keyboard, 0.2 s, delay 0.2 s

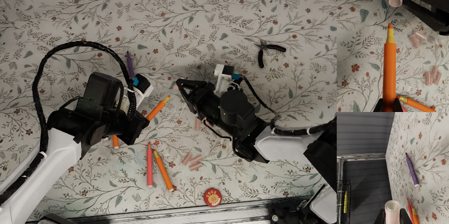R 30 733 299, -70 26 66, 21 97 -15, 14. L -68 737 203, 53 82 23, 73 -30 -61, 14. Camera 849, -1 96 30, 100 1 0

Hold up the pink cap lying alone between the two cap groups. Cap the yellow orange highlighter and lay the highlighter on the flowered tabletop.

R> x14 L> x14
